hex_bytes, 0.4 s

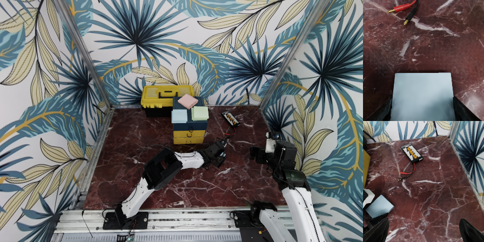R 400 676 366, 10 62 78, 99 0 -13, 94. L 231 869 433, 48 73 49, 71 0 -70, 75. Camera 882, 2 78 62, 100 -2 0

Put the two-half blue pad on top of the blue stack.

7FA7FC8038087FF7FC00E96C72C4ED8EC7C7713511
